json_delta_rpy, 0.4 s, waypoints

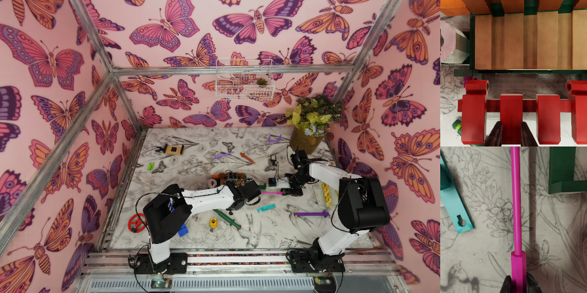R 282 -233 37, 1 26 -97, 100 -2 0, 11. L 240 30 57, 44 9 -89, -3 -99 -11, 20. Camera -120 61 885, 63 1 -78, -1 -100 -2

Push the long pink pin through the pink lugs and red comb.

{"right": {"position": {"x": 0.1, "y": 0.0, "z": 0.0}, "rotation": {"roll": 0.0, "pitch": -0.1, "yaw": 0.1}, "grip": 0.00}, "left": {"position": {"x": -0.4, "y": -4.3, "z": 0.9}, "rotation": {"roll": -4.2, "pitch": 0.7, "yaw": -0.4}, "grip": 0.00}}
